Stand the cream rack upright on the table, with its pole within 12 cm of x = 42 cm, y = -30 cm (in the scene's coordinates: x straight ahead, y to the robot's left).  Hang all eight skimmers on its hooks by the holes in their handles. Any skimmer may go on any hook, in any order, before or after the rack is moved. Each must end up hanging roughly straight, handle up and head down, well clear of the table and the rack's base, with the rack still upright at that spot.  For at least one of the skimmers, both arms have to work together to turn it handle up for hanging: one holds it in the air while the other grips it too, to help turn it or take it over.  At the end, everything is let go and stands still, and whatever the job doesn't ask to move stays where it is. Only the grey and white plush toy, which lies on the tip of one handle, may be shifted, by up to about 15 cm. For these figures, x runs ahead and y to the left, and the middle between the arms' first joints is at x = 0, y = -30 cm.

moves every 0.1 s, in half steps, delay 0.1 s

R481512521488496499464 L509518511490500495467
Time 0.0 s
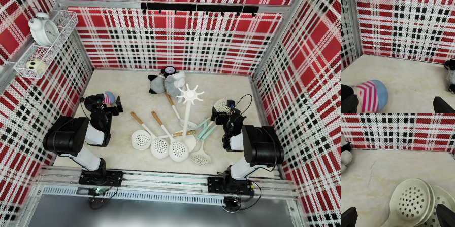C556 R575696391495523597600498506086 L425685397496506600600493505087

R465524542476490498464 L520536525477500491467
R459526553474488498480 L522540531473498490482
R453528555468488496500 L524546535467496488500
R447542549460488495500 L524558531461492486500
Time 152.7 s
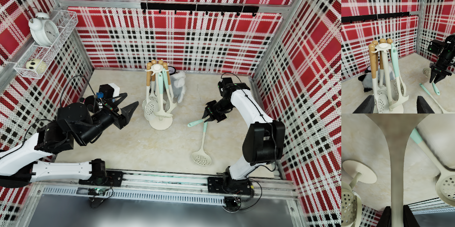C556 R542685363448586505547533418013 L475625342566513574574506433054

R438432468498508532490 L550474473520538473500
R436430466496508534490 L548462469524542468500
R423420459496506538490 L550470469526544468500
R440432466500504532490 L540466471522536473500
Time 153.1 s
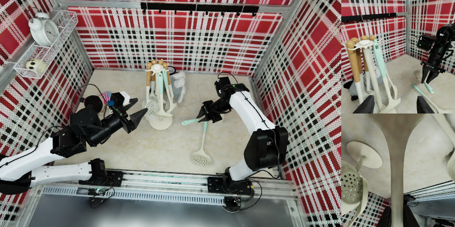C556 R533678359439579504540535415013 L481630341575506566565507425054

R444428465498504534490 L538458464524538472500
R442426464498502536490 L536454460528540470500
R431416456497500540490 L536464462530542472500
R444426463500500536490 L526464464526534474500
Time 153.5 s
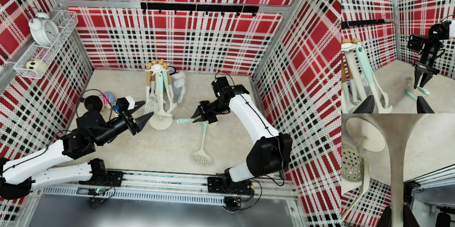C556 R527672354432573503535536414013 L486632340582499557557509419054

R447422461498498536490 L521456459528536474500
R449420457496498538490 L521454457530538474500
R443412447495494542490 L521464457532540474500
R453422457498494536490 L517466459529534478500
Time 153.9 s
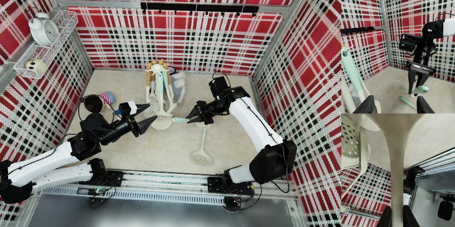C556 R520664349423564500530537412013 L489633338587491548548513413054

R457418451498492536490 L513466453531536478500
R461420448496492536490 L507464449535536478500
R460418444496490536490 L505468452535536478500
R467426452498490532490 L503468454531532480500
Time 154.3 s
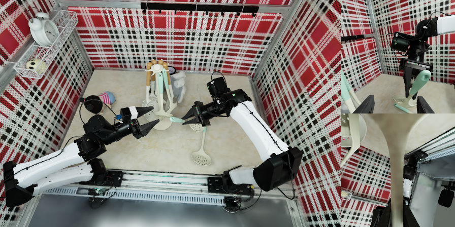C556 R515657343416555497527537411013 L491636336592484537539518410054

R473432458498490530490 L501468450533532482500
R478438463498490528490 L497468448533532482500
R480442463500490526490 L493472450533530482500
R484444463501490524490 L493476452531528484500
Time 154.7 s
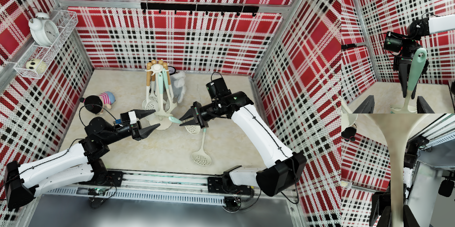C556 R512651338412547493526535410013 L492637332594478525530526408054

R486448467503490524490 L493476454527526486500
R488454473505492520490 L494472460523522487500
R491460479505492518490 L492474460523520489500
R493464482507492516490 L490482463523520489500
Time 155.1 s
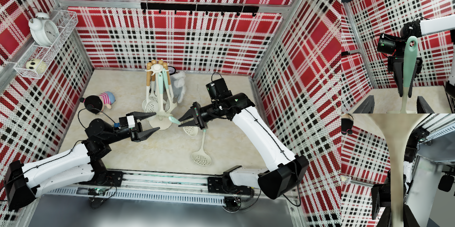C556 R511649337411545491526534410013 L492637330595474517525531408054

R493466484507492516490 L490488463525520490500
R493466484507494516490 L490488463523520491500
R495466484507494516490 L490482467521518491500
R495470486507494514490 L490478469517514491500
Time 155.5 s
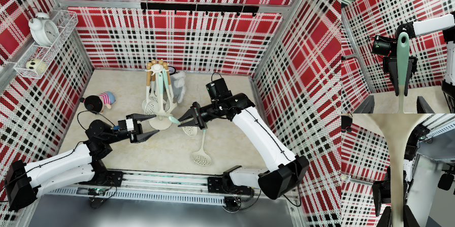C556 R511647336409541491526537411013 L491638328595473512521535409054

R497480490505496510490 L490478473515512491500
R498490496 L492482474514510493500
L493482476514510493500
L493484476512510493500
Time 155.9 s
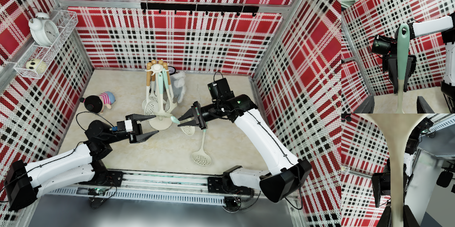C556 R510645335408538490526539412013 L491638327595471509520537409054

L493484480510508493500
L495490486508506496500
L496494492504504498500
L498498498
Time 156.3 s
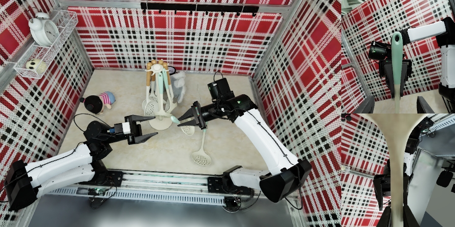C556 R510645335408538490526539411013 L490636325595468505518540410054

hold
hold
L502502504
L502502504
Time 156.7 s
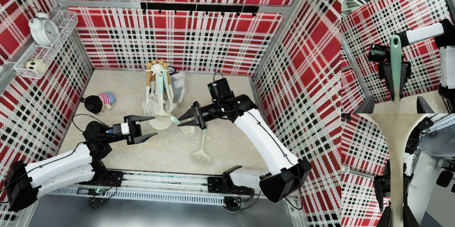C556 R510645335408538490526539411013 L490636325595468504517540410054

L502502504
L502502504
L502502504
L502502504
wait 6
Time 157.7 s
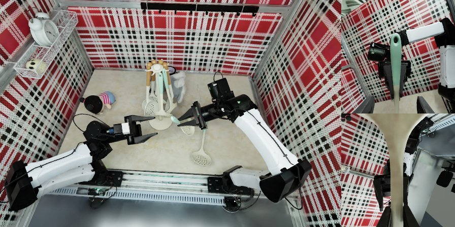C556 R510645335408538490526539411013 L490636325595469504517540410054

L526486498498492494496
L552476497495484490500
L568466494495480486500
L544458505501476484500
L527446516505474482500
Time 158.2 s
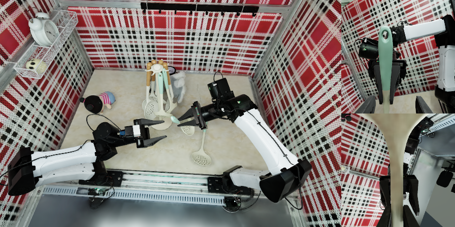C556 R510645335408538490526539411013 L502639322596472509518534408051

L517442515507478480500
L521438509507484480500
L518446501507490484500
L510454501505492486500
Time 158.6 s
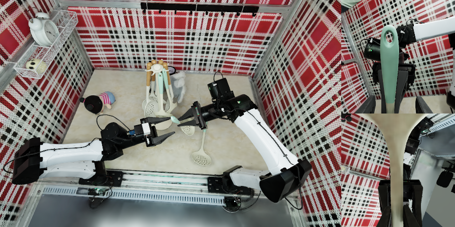C556 R510645335408538490526539411013 L506636326593469518528533410051

L506454498507496486500
L508458496507498488500
L510460493507498488500
L511460491505500490500
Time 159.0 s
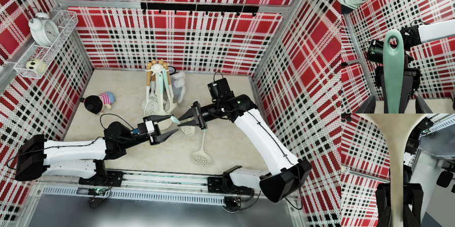C556 R510645335408539490526539411013 L509634327592467520531533411051

L511460491505500490500
L505462492505500490500
L501468492505500490500
L497472490505502492500
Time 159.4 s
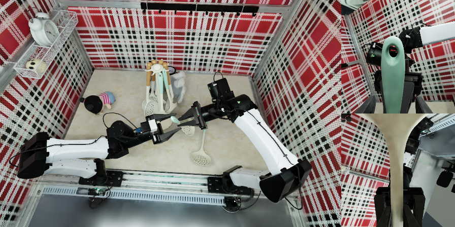C556 R510645335408539490526539411013 L510632327592467521532533411051

L495472488507502492500
L495472488507502492500
L495472488507502492500
L495474488505502492500
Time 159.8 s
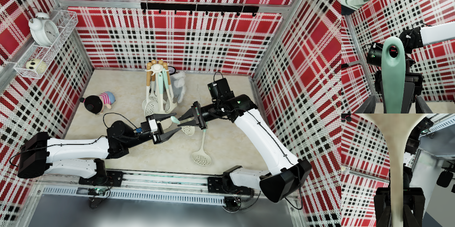C556 R510645335408539490526539411013 L510631327591465520532534412051

L498480492504502494500
L498488494
L498496498
hold
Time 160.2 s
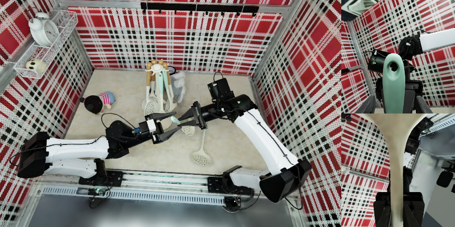C556 R510645335408539490526539411013 L510629326591463519533534412051

hold
hold
L500500498500500500460
L500500498500500500460
L500500498500500500467
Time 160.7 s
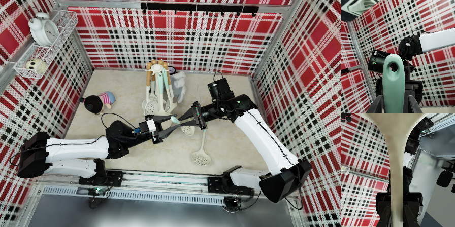C556 R510645335408539490526539412013 L510629326591462520533534412019

L500502500500502500482
L500502498500502500482
L500502500500502500482
R500500500500500500528
R500500500500500500528
